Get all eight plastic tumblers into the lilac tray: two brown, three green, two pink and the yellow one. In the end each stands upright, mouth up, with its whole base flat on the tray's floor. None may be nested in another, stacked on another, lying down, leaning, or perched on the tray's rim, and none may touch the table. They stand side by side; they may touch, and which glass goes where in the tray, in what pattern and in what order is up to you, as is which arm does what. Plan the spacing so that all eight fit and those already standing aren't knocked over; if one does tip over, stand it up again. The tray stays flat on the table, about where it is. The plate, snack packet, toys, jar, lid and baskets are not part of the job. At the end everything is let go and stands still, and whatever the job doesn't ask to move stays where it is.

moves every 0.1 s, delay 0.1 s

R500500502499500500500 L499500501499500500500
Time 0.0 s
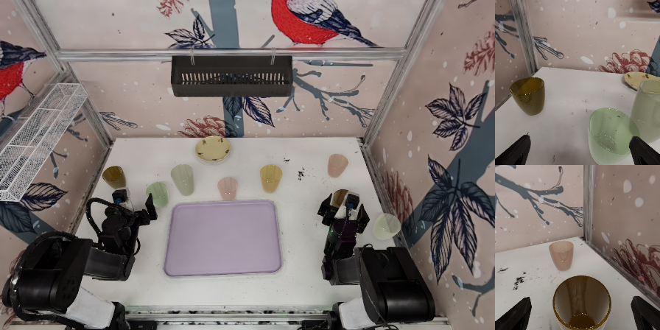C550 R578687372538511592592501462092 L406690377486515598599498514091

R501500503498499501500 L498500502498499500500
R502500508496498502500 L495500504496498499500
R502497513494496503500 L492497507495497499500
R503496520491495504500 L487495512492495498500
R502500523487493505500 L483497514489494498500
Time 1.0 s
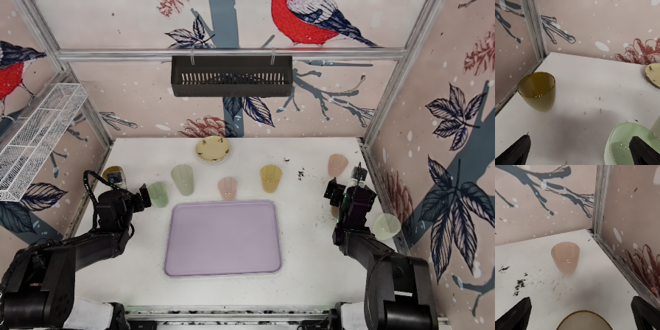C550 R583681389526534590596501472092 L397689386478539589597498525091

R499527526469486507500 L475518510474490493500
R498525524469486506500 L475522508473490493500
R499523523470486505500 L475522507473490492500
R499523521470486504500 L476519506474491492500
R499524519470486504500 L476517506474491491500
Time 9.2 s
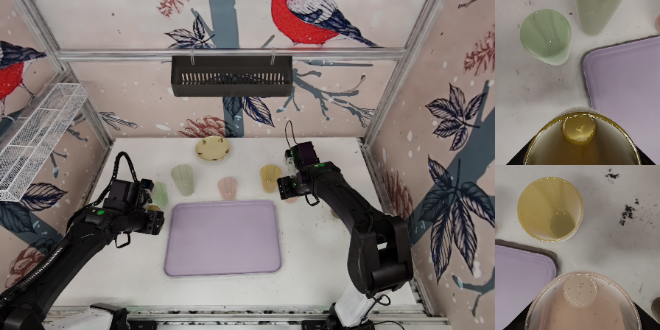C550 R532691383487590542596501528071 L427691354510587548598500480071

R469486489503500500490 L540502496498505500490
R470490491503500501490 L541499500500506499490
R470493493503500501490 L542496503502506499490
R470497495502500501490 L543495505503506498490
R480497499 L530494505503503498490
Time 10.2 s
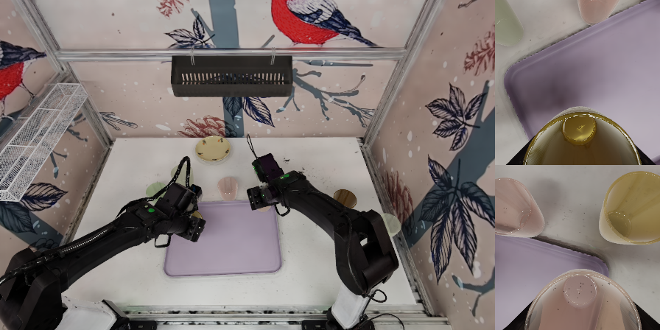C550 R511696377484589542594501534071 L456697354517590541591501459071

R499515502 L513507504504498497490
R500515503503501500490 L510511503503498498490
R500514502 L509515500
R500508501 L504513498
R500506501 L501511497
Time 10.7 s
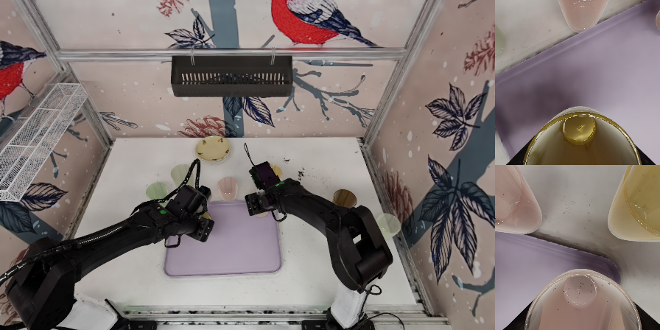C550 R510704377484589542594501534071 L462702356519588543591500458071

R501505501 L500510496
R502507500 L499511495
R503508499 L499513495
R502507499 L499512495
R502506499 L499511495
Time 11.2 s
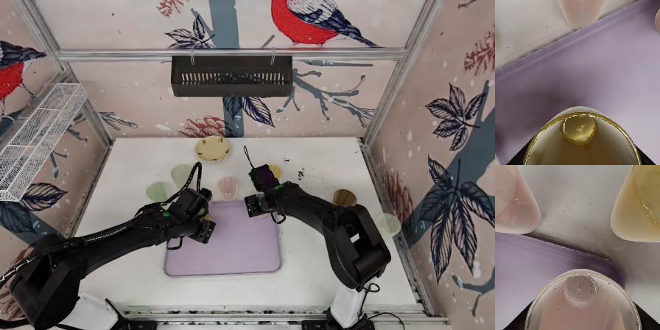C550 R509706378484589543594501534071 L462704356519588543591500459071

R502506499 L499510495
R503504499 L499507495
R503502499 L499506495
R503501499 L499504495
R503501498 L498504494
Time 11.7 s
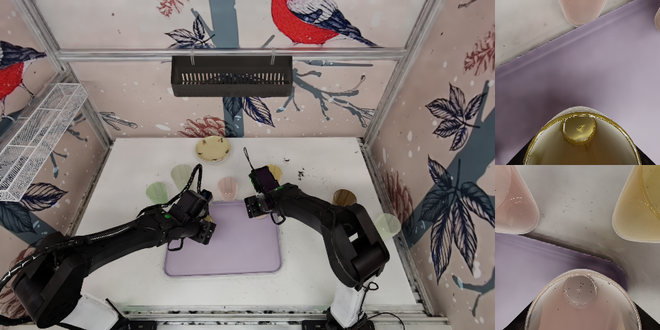C550 R509707378483589543594501534071 L462706356520588544591500459071

R503501498 L498505494
R503501498 L498505493
R503501497 L498503494
R503501497 L499500497
R503501496 L499500498
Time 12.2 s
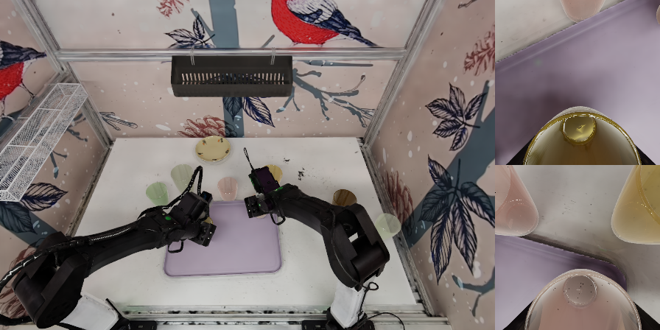C550 R509707378483588545594501533071 L462707355519588543592500460071

R503501496 L499500498
R503501496 L498500498
R502501496 L499500498
R502501496 L499500498
R502501497 L499500498
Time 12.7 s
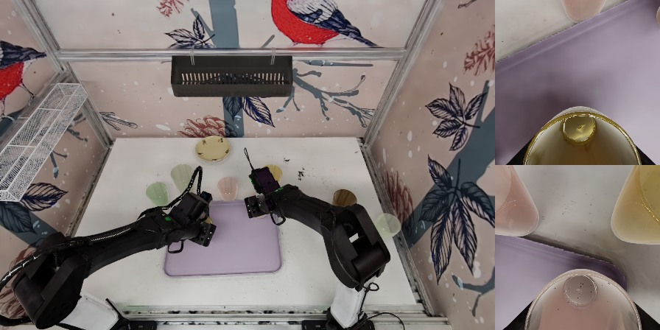C550 R509707378483588545594501533071 L462707355519588544592500460071

R502501497 L499500498
R502501497 L499500498
R502501497
R502501497
R501501498
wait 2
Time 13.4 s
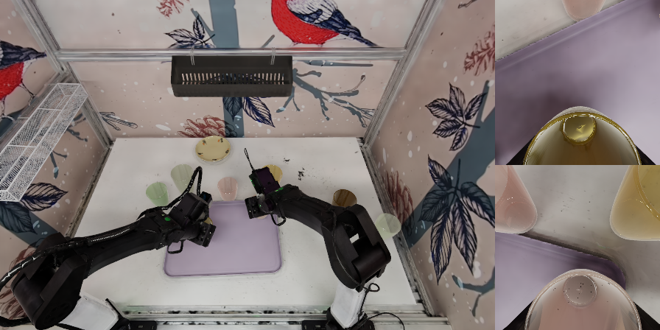C550 R510707378484588544594500533071 L462707355519588544592500460071

R500500500500500500517 L500500500500500500517
R500500500500500500517 L500500500500500500517
R500500500500500500515 L500500500500500500515
R496495506
R494493509504500503500 L501498502
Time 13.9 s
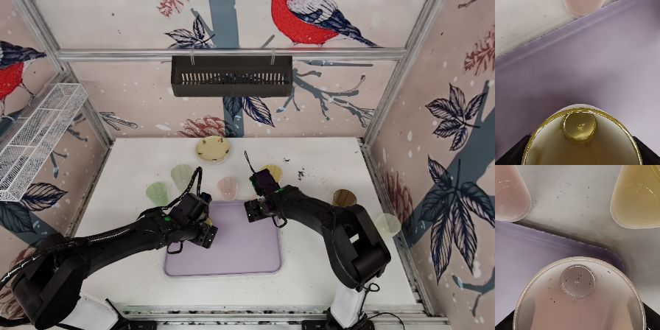C550 R511709375486590541594499533085 L461708354518589543592501460087

R494493509504500503500 L501499502
R494488509504500503500 L501497502
R495485508503500502500 L501495502
R496476507 L501491502
R497468505 L501488502
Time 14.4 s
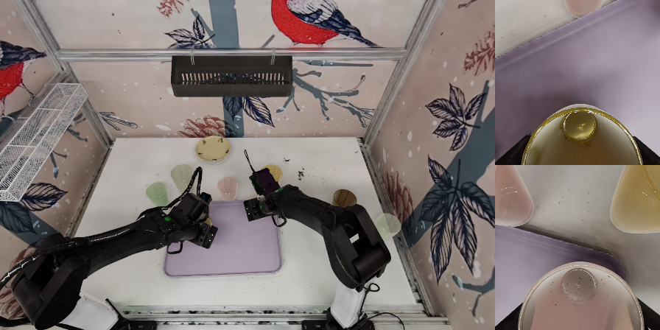C550 R510707377485589543594500533085 L461708354518589543592501460087

R499459503501503501500 L502482503
R500451500501506501500 L503476504
R501457498501507501500 L504477506
R515464492500509500500 L504476505
R530474487498511499500 L503477503
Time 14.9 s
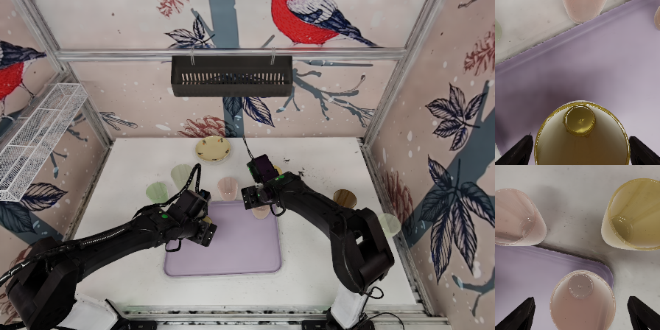C550 R509693379485588546596501529085 L461702354518589543592501460087

R539477486498513499500 L503476503
R546482486499514500500 L504475506501502499500
R551491486499515500500 L505477509
R553500483497514499500 L505479511
R537503487497510499500 L504485509
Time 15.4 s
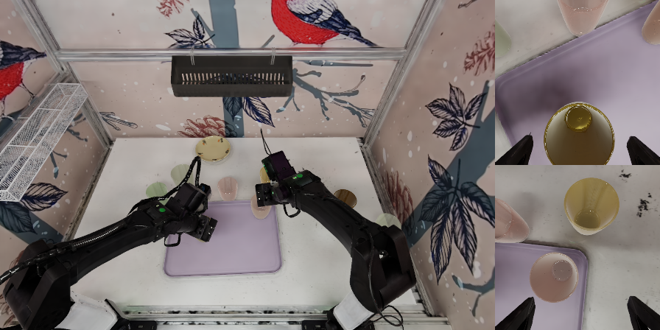C550 R524686374492588547599501514085 L462695356519588544591500459087

R536503488498510499500 L505490511500503500500
R538503488499511499500 L506495514499503500500
R545504485499512500500 L507495519499503500500
R536501490500510500500 L506497517
R535501490500510500500 L506498517
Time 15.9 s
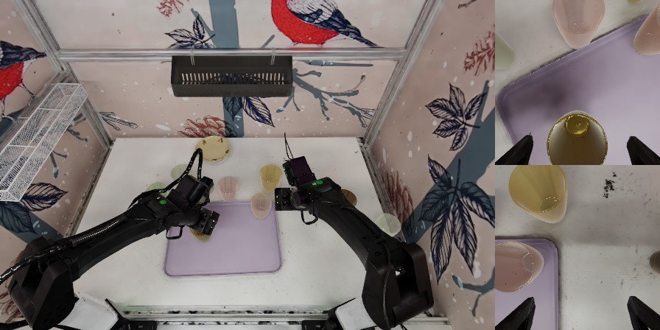C550 R539687370500589547600500500085 L464692360520588544591501458087

R537503489500510500500 L506499518499503500500
R544506486500512500500 L508499522500503500500
R534502490500509500500 L506499518
R531501491501508501500 L506500518
R533502491501508500500 L507500520500503500500
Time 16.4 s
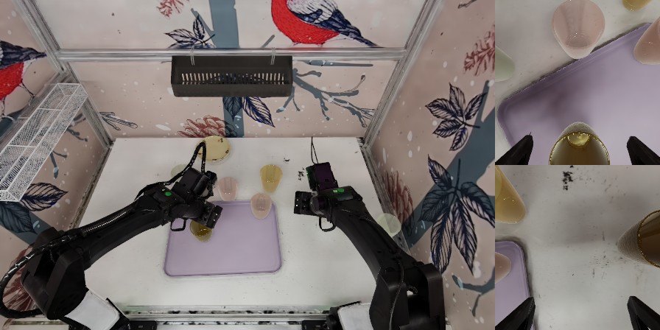C550 R552688366506589546599500488085 L466692364520588543590501456087

R541505487500509500500 L508500524
R531502491500507501500 L506500519
R529502491501506501505 L506501518499503499500
R531504490500506501505 L507502518499503499500
R538506487500508501500 L508502522500503499500
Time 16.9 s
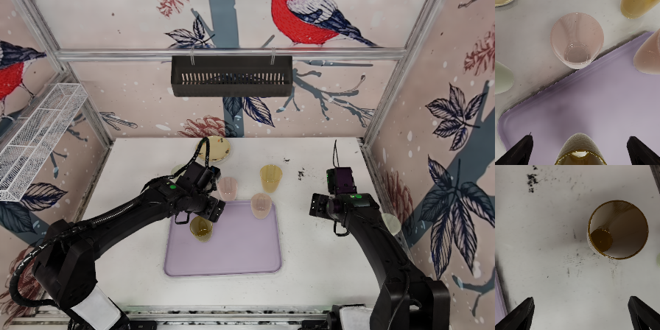C550 R567690362513589545596499474088 L468692369521588543589501454087

R528503491501506501500 L506503518
R527502492501505502500 L506503518
R529503492501505502500 L507502521500503500500
R538504489501507501500 L508502524
R528503491501505501500 L506503520
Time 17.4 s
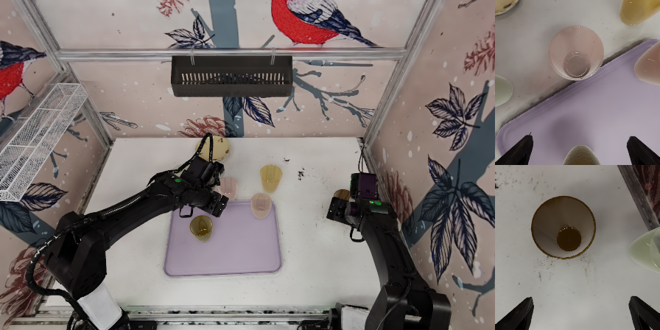C550 R581691358518589542592499462088 L470692374522588542588501453087

R526503492501504501500 L505505518
R529502493502505501500 L505505519499503500500
R535504491502507501500 L507505522500503499500
R528504493501505501500 L505505518
R523505495501503501500 L504505516
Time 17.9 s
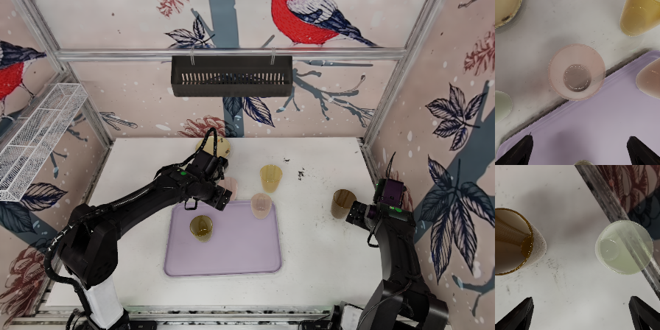C550 R595692353524588540587499450088 L473693379522588542587501451087

R520506496501502502500 L505503516
R519506497500502502500 L506502518500502499500
R517506497500503502500 L504504516
R510505500 L502505512
R509503501 L501505510
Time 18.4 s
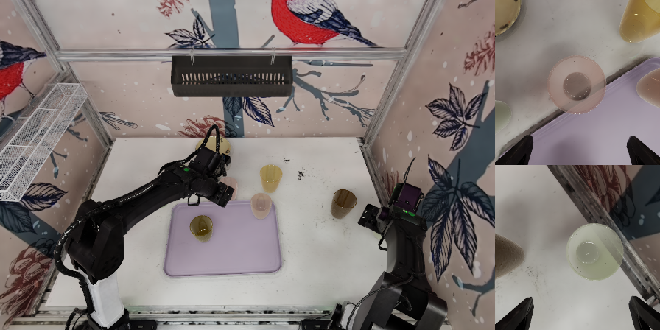C550 R603693350527588538583499444088 L474694383523588542587501450087

R509502501 L501505510
R510502501 L502504511
R509502501 L502505512
R508501502501499501500 L501505511
R507501502 L501504511
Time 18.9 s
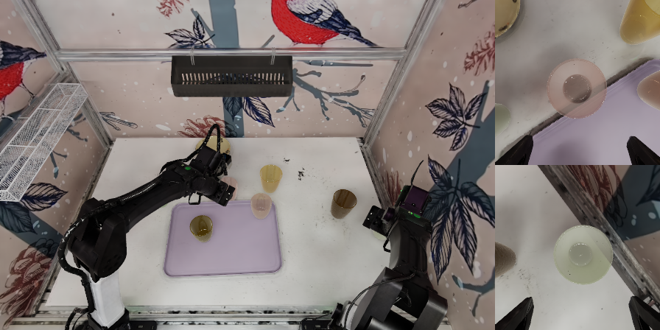C550 R607694349527589537582499443088 L475694384524588542586501450087

R508500502 L501504510
R506500503 L501504510
R504500504 L500504509
R502499505502498501500 L500505508
R502499505 L500505508
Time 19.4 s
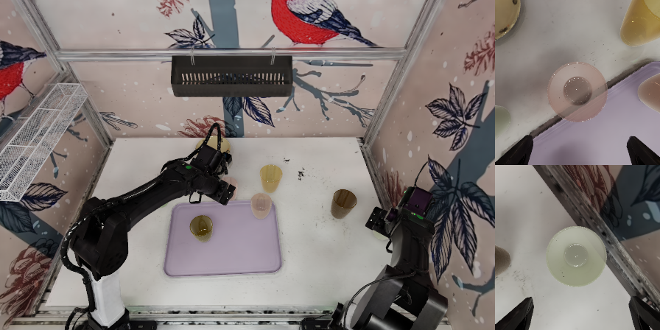C550 R608694348527589537582498443088 L475694385524588542586501450087

R502499504 L500505508
R502499504 L500504506
R501499503 L500502503
R501498503
R501497503 L501499501
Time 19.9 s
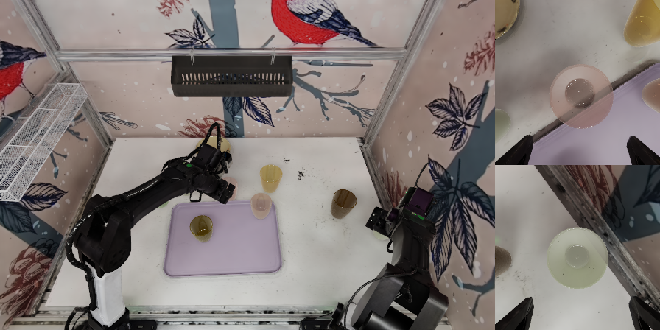C550 R608695349526589538583500444088 L475696386524588540586500449087

R501497502 L501499500
R501498501
hold
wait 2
R502506503 L502505504
R503512506 L504511507
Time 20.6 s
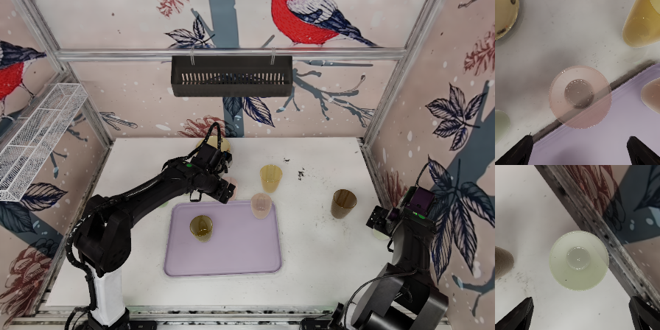C550 R609694350526588539583500444088 L475695387524588541586500449087

R506522510 L507519511
R507528512 L509523514
R507530512 L511521517
R507529511 L512517520
R507523511 L512510520503500498500
